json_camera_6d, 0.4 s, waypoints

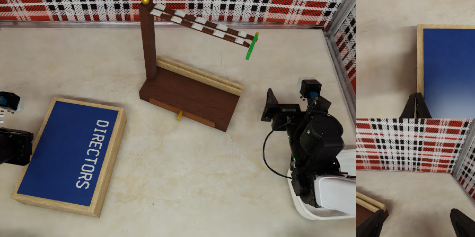R 271 -60 727, 2 -79 61, 100 0 -3, 87. L -358 45 707, 7 -18 98, 99 15 -5, 0. Camera 755, 3 -47 -88
{"right": {"position": [0.271, -0.060, 0.727], "rotation": [-0.021, -0.607, -0.794, 1.000, 0.000, -0.026], "gripper": 0.087}, "left": {"position": [-0.358, 0.045, 0.707], "rotation": [0.139, -0.972, -0.190, 0.987, 0.150, -0.048], "gripper": 0.000}}

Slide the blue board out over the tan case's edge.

{"right": {"position": [0.271, -0.060, 0.727], "rotation": [-0.021, -0.607, -0.794, 1.000, 0.000, -0.026], "gripper": 0.087}, "left": {"position": [-0.357, 0.048, 0.708], "rotation": [0.140, -0.972, -0.188, 0.986, 0.153, -0.059], "gripper": 0.000}}
